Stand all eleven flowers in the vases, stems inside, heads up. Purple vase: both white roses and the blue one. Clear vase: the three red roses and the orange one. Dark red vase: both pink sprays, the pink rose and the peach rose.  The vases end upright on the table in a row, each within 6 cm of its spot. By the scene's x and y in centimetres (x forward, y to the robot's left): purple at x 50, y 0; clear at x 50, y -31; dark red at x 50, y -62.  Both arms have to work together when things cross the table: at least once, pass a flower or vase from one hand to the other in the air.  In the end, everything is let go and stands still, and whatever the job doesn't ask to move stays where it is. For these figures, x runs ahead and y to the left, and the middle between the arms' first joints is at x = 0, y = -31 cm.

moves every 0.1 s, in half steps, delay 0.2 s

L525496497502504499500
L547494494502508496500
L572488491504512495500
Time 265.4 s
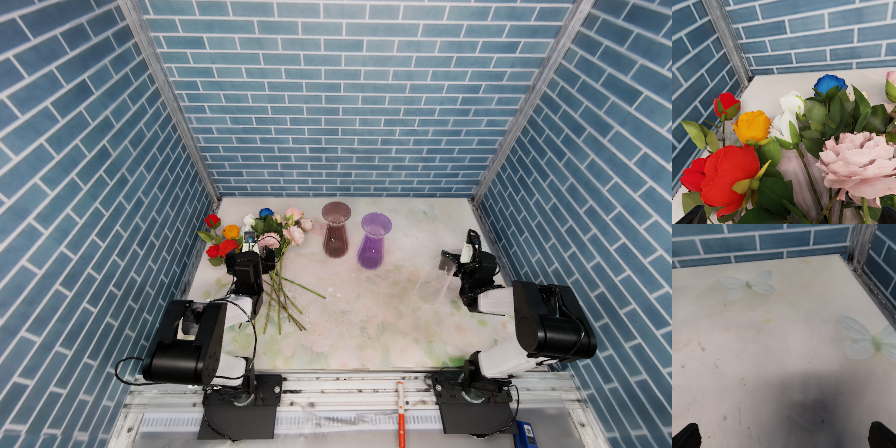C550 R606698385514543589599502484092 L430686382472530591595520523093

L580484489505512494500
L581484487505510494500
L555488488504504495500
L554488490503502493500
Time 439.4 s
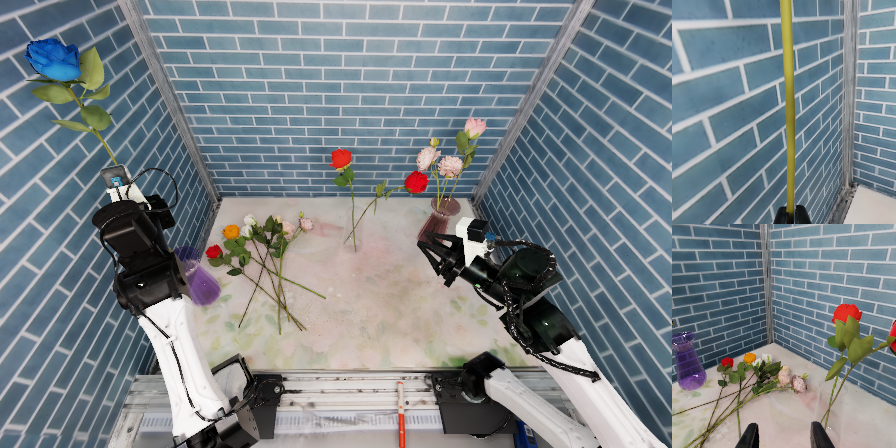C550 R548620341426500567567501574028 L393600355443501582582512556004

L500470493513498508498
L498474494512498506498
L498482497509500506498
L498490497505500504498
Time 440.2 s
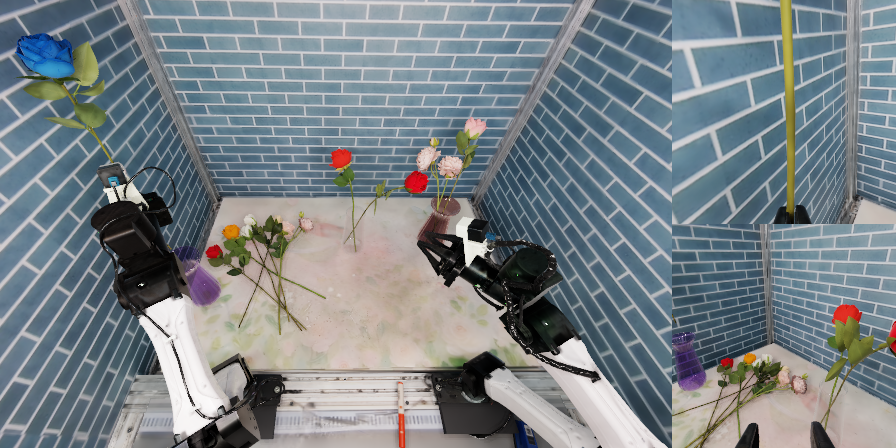C550 R548620341426500567567501574028 L393598355443496582581512558004

hold
hold
hold
hold
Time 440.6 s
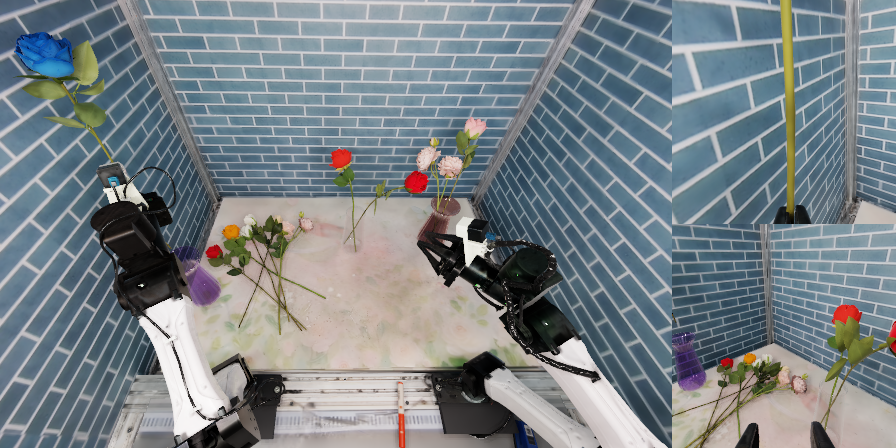C550 R548620341426500567567501574028 L393597355443495582581512557004

hold
L499520503502502499498
L499536506502504499498
L496562508
L497568509
L497546507506502501498
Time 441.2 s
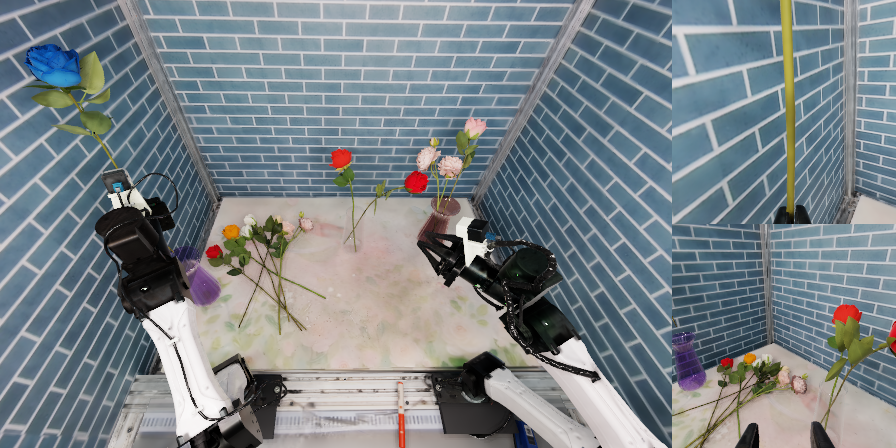C550 R548620341426500567567501574028 L393602355444497583582512556004

L497540507506502501498
L497538507508500502498
L498540504506500501498
L497550509501500497498
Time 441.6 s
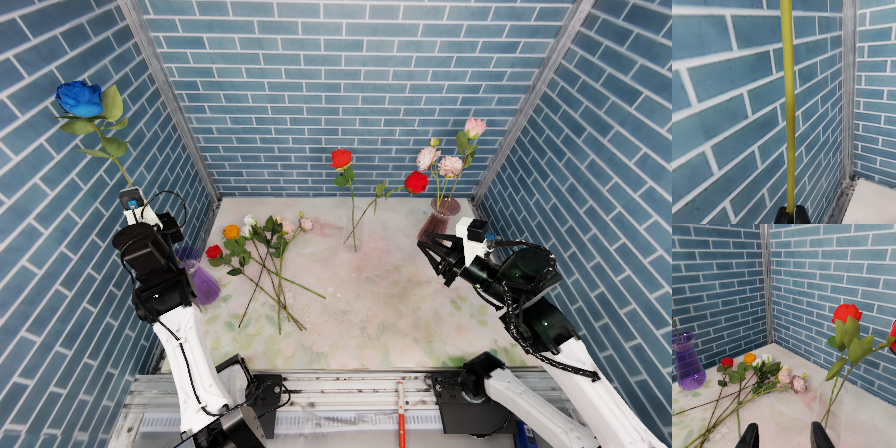C550 R548620341426500567567501574028 L392615357444500583582512555004

L495550513498500497498
L495546513498502497498
L492556523491502494498
L489560530487502492498
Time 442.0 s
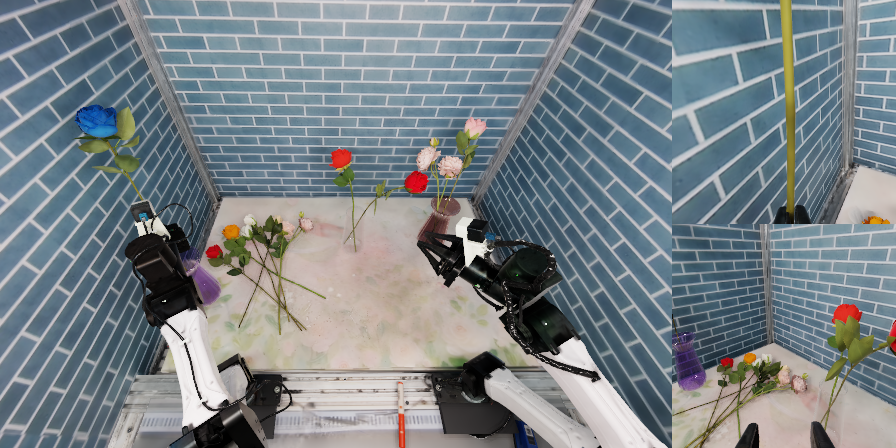C550 R548620341426500567567501574028 L391626358444503583583512555004

L489552530487502492498
L486566536482504488498
L487570541478504486498
L493550532483504490498
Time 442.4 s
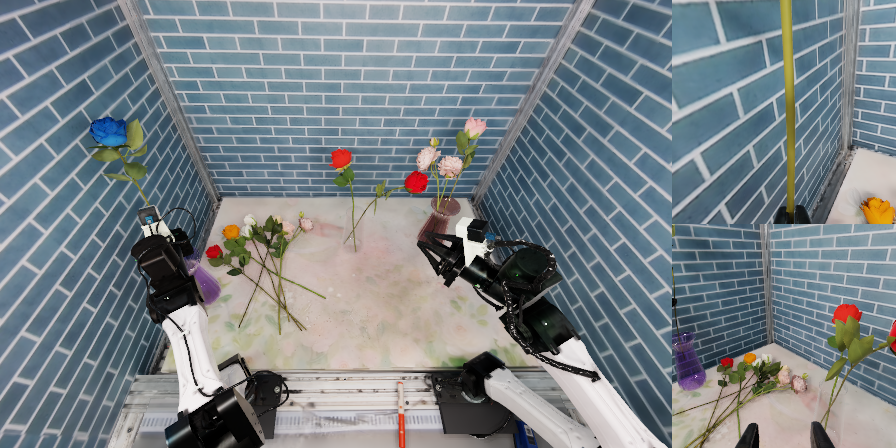C550 R548620341426500567567501574028 L389636361445512583584512554004

L494550523486502490498
L495548518490502492498
L496538515494502495498
L498548511495502493498
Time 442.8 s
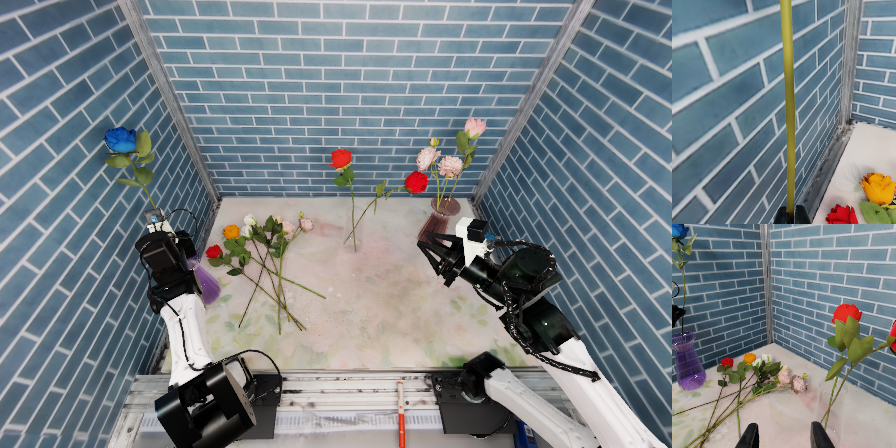C550 R548620341426500567567501574028 L387646366447523581585512552004

L500542507498502494498
L499536506
L497524507
L496518505502500496498
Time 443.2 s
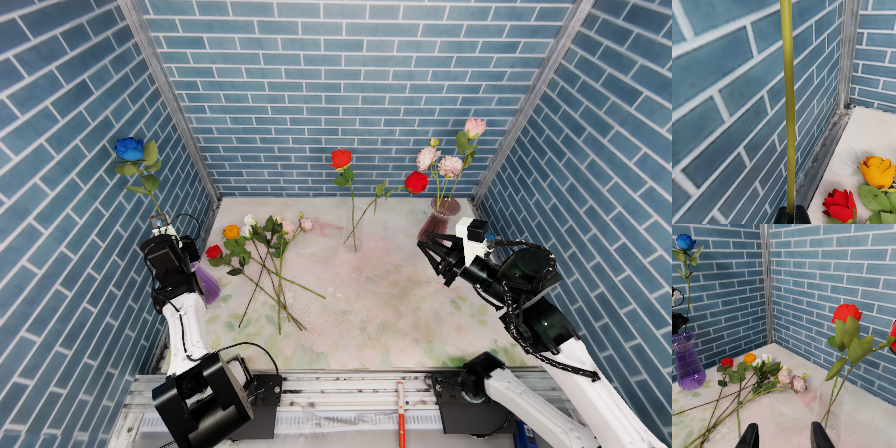C550 R548620341426500567567501574028 L387655366449530581586511550004

L496514505
L495514503
L497518502502498496498
L497518502
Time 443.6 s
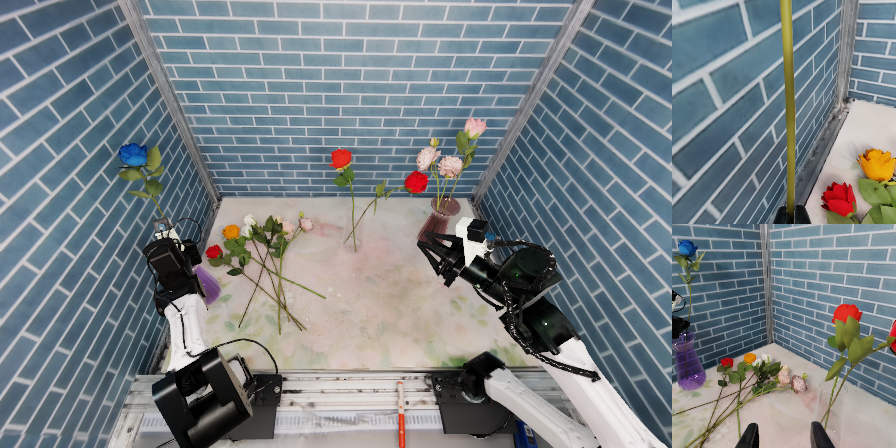C550 R548620341426500567567501574028 L387658366449530581586511550004

L497516502502498496498
L496514501
L495508503
L495504503
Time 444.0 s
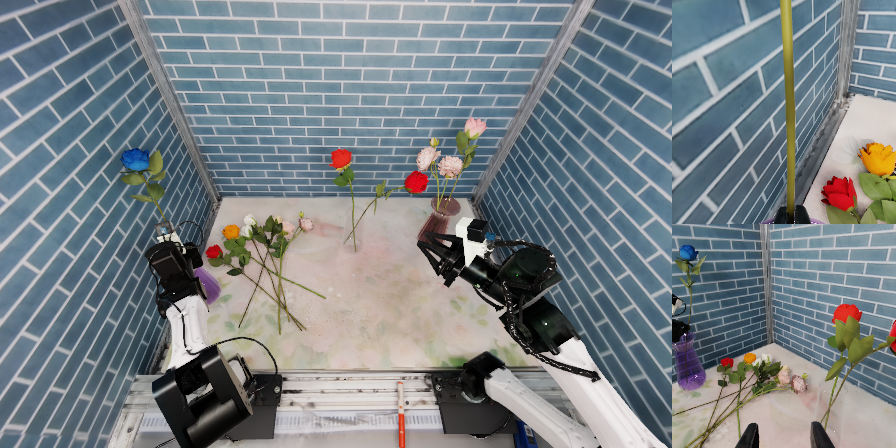C550 R548620341426500567567501574028 L387661366450531580586511550004

L498500504
L498502504
L498502504
L498502504
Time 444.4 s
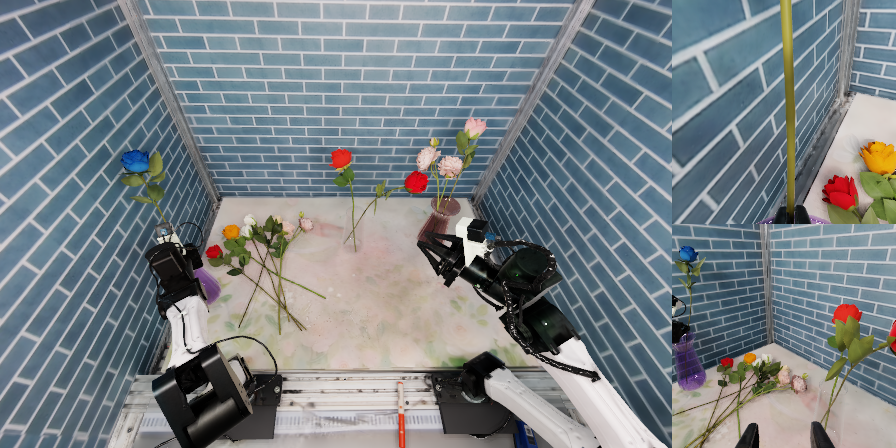C550 R548620341426500567567501574028 L386661366449531580586511550004

hold
hold
hold
hold
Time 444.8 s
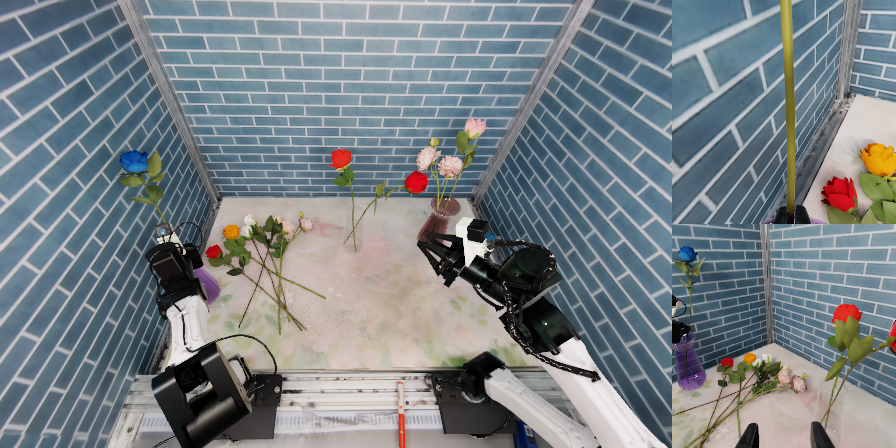C550 R548620341426500567567501574028 L386662366449531580586509550004

hold
hold
hold
L500500500497500499524
L500500500497500499524
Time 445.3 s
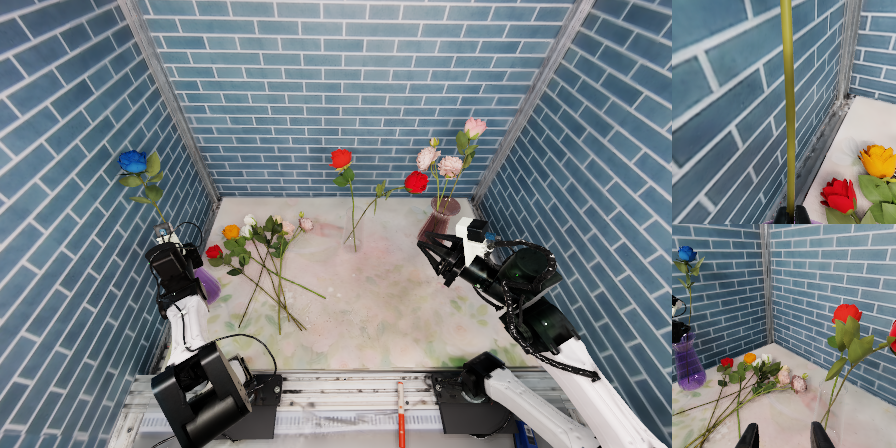C550 R548620341426500567567501574028 L386661366449531581586509551004

L500500500497500499517
hold
hold
hold
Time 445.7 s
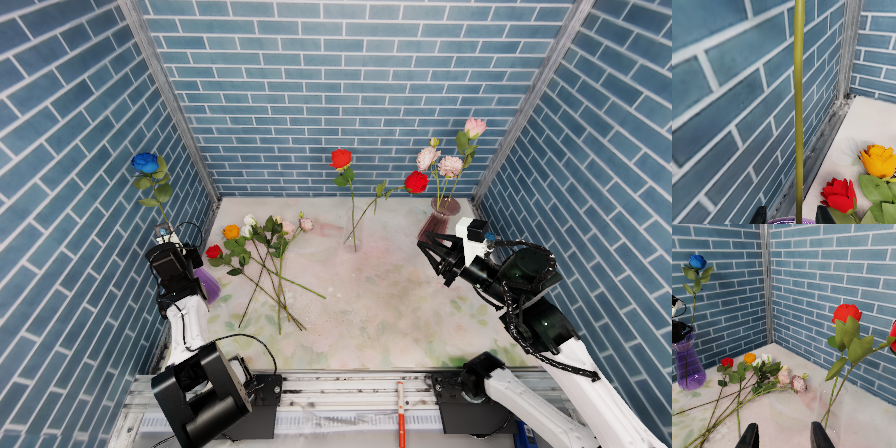C550 R548620341426500567567501574028 L386662366449531580586509551026

L512490482
L524478464
L542466444
L555466435497502499500
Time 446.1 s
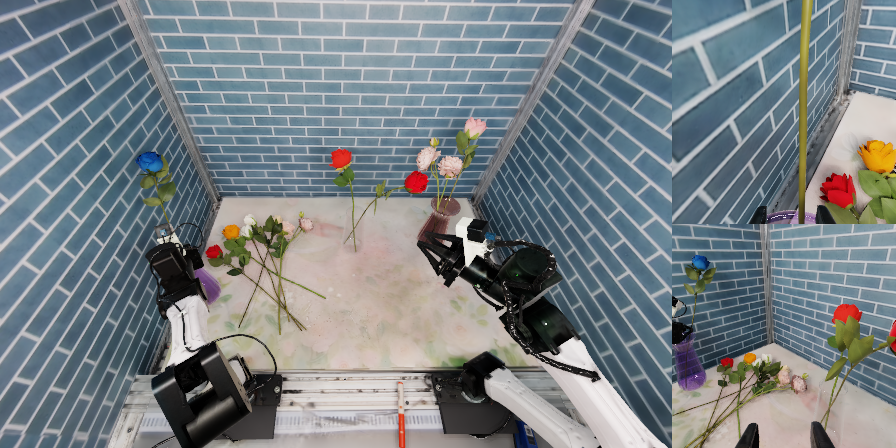C550 R548620341426500567567501574028 L387662365450533580586509551026

L560484432492504496500
L546510451487504492500
L559526476479508488500
L576528494473512485500
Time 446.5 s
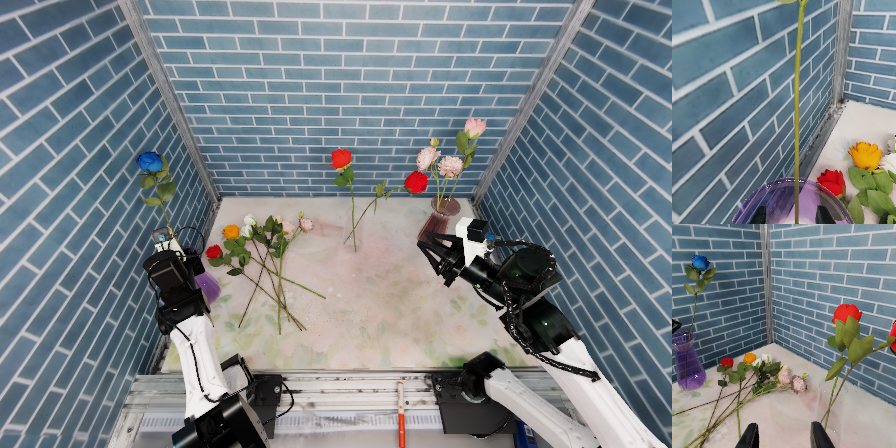C550 R548620341426500567567501574028 L394653356449528581586509551026

L588526500469514483500
L580522500467512484500
L574532502463510485500
L554536501465504485500
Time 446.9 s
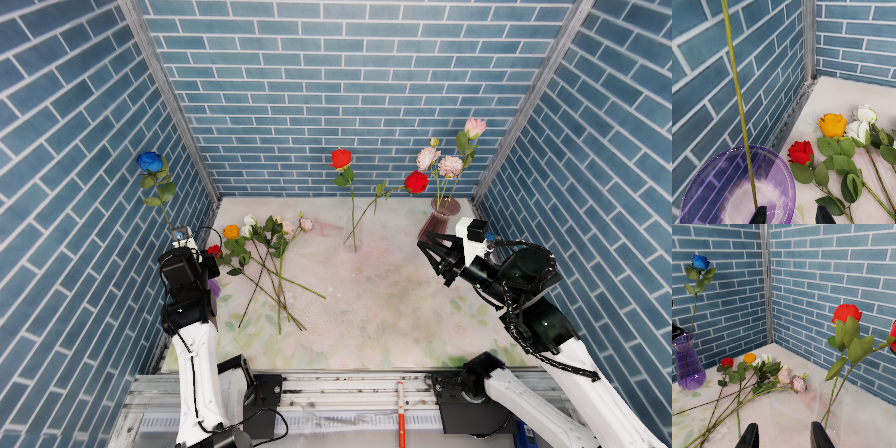C550 R548620341426500567567501574028 L407655356460540583591509540026

L551548503461506486500
L551548503458508485500
L556550510455516485500
L554552511455518485500
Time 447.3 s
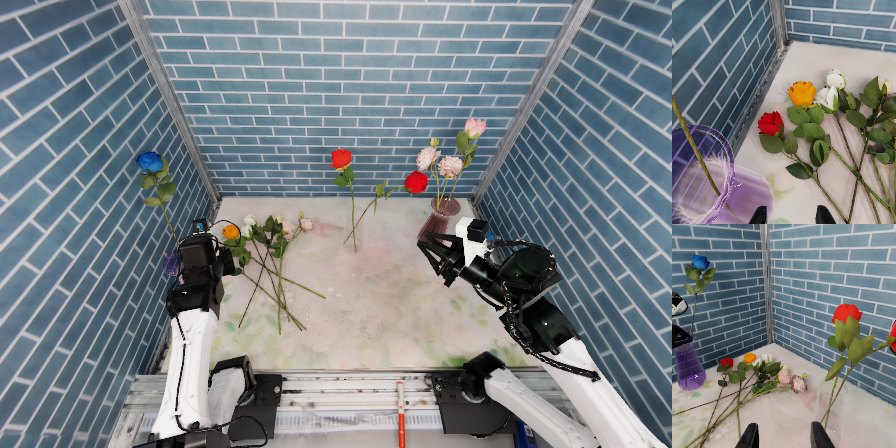C550 R548620341426500567567501574028 L418660359470557577595508531026

L548558510454520486500
L551560511453522484500
L548554513454524486500
L546556514454526486500
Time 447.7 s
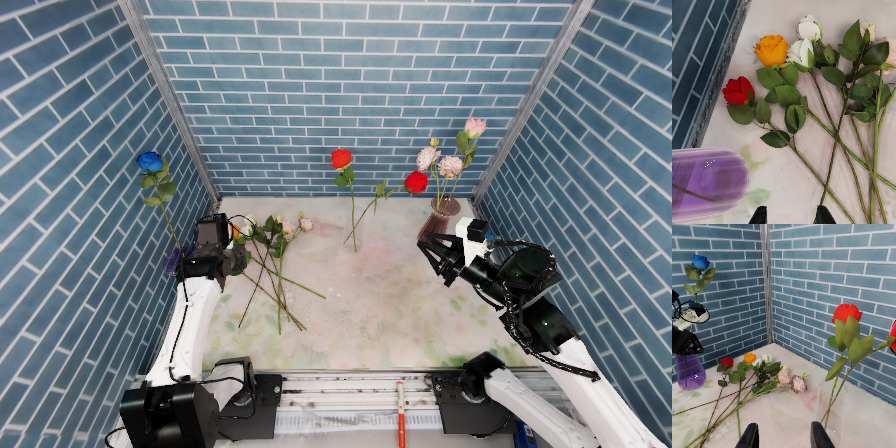C550 R548620341426500567567501574028 L425669363481576562598508520026

L539564514452528487500
L533568516450530488500
L526576509460526491500
L520574501469522494500
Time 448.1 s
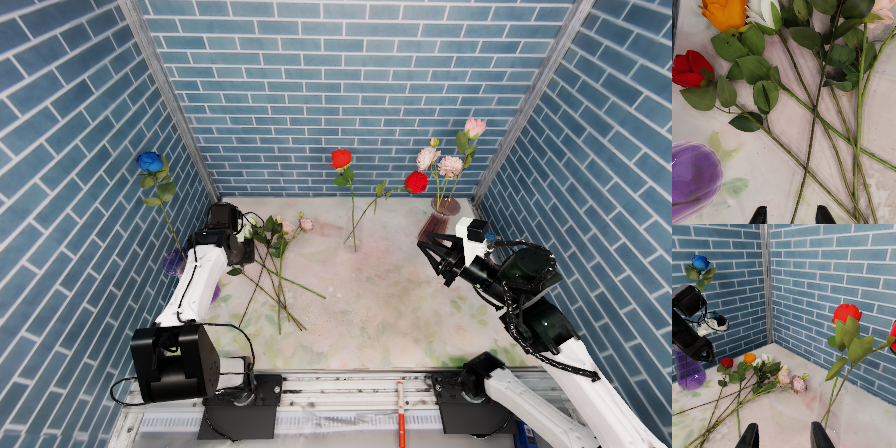C550 R548620341426500567567501574028 L430678368493590543600504508026

L516566491479518495500
L514558493485514496500
L513554494488510496500
L508548494491508497500
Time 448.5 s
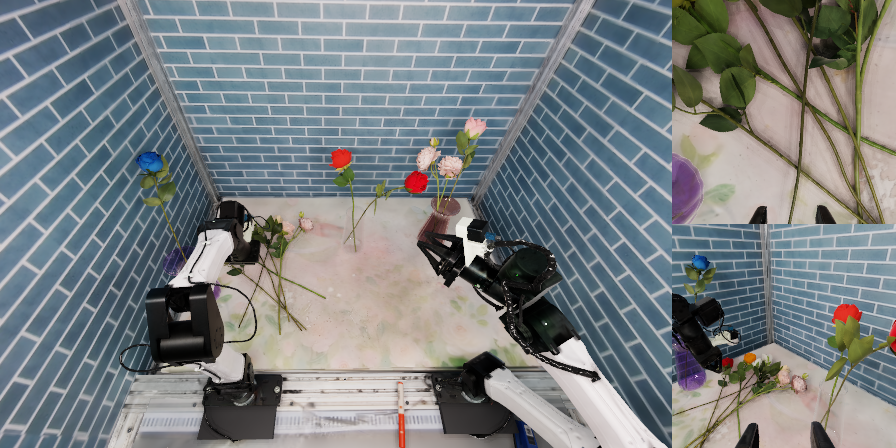C550 R548620341426500567567501574028 L432689371499595530600502499026

L508542494494506499500
L507536493494506499500
L507534493496504498500
L507532493496504498500
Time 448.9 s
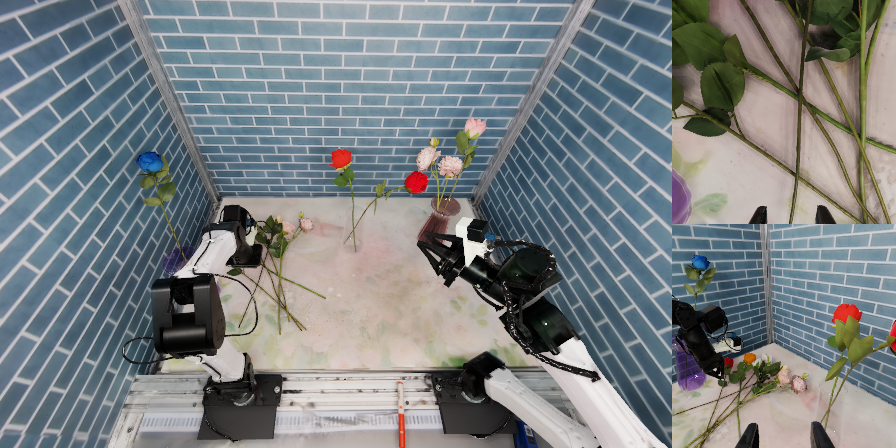C550 R548620341426500567567501574028 L433694371500596527600501497026

L508534490494504499500
L506534491494504499500
L506528491494504499500
L508524490
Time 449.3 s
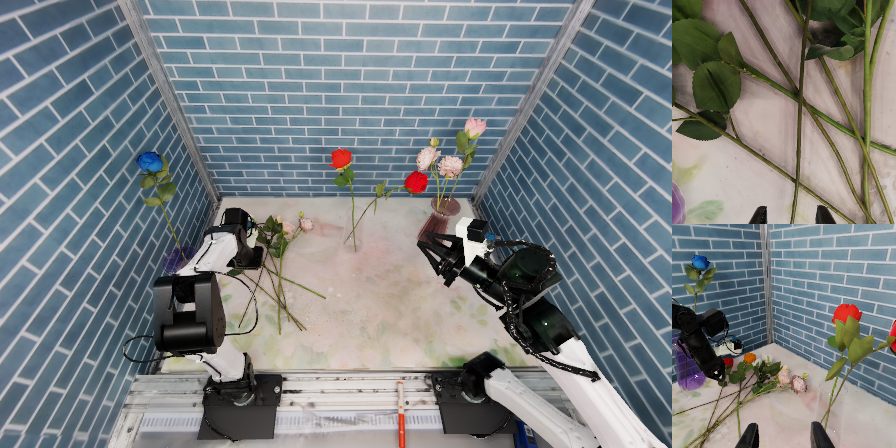C550 R548620341426500567567501574028 L433697371500596527600501496026

L506518488
L506516488
L507518485494504499500
L507518485494504499500
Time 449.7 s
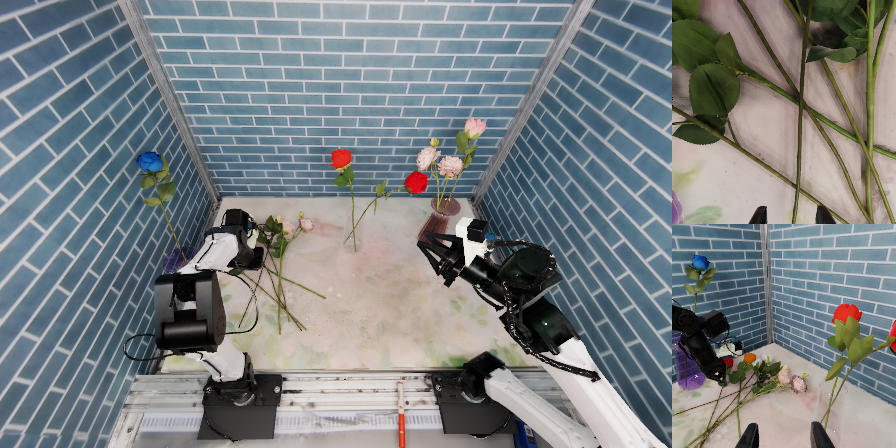C550 R548620341426500567567501574028 L433698372500596528600501496026

L506514488
L505506494
L503502498
hold
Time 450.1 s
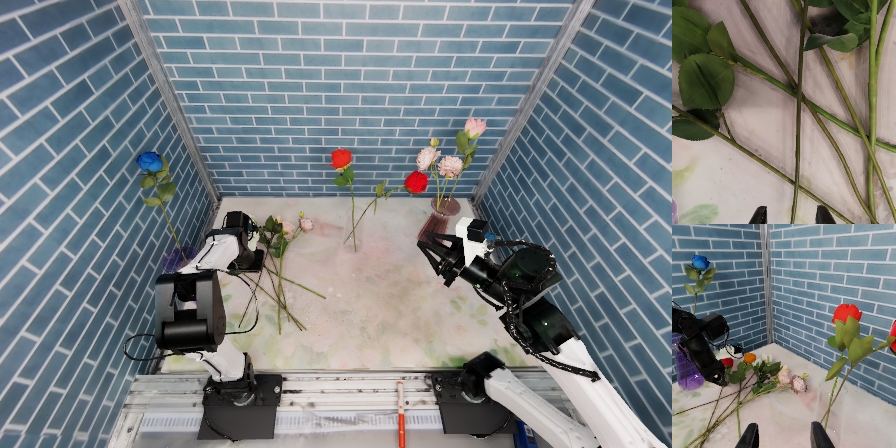C550 R548620341426500567567501574028 L433700370501597526600501495026

hold
hold
L502516506502500499500
L505532514503500501500
L506548520
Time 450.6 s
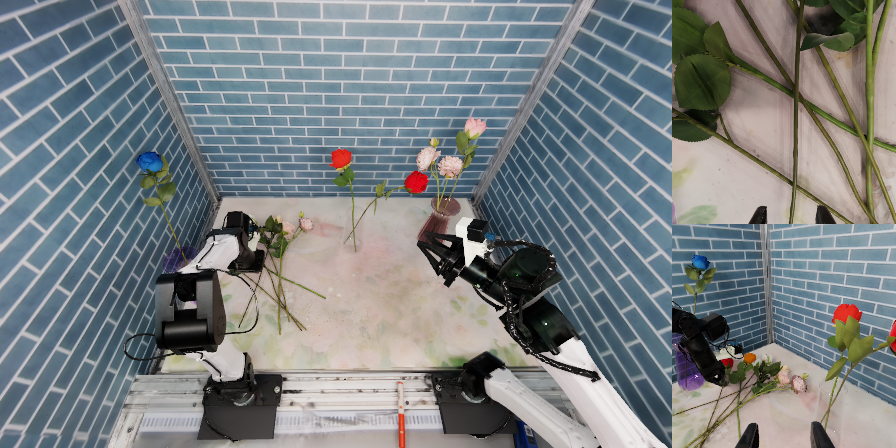C550 R548620341426500567567501574028 L434700370501597526600500494026

L504554524506502501500
L500534524508500502500
L497528524508498502500
L498522526508498502500
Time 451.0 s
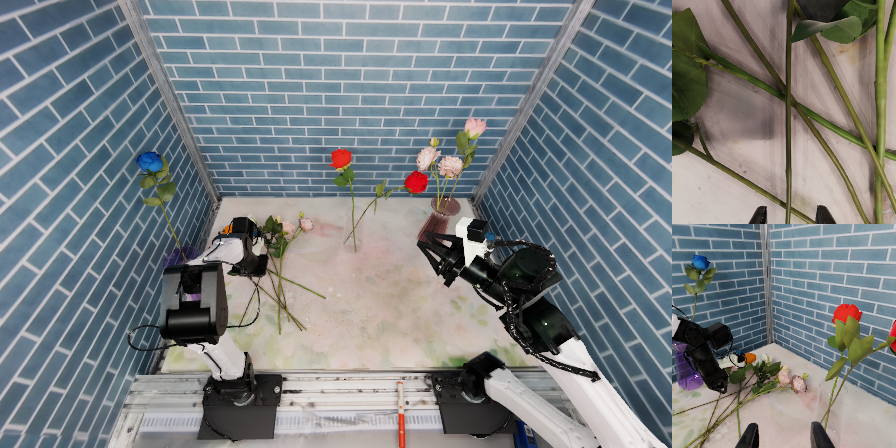C550 R548620341426500567567501574028 L435709371502597523600500493026

L498526521
L497520514
L496514512
L496510512
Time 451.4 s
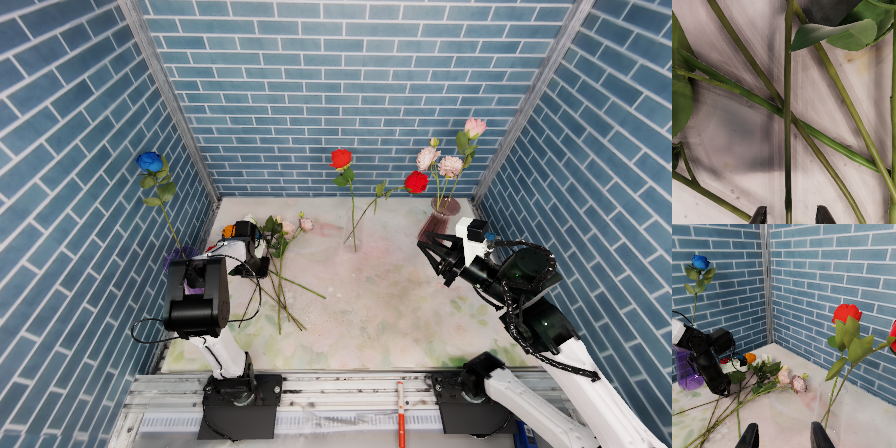C550 R548620341426500567567501574028 L435714373502597525600500492026

L496514512
L497514509500498500500
L497514507
L497514507
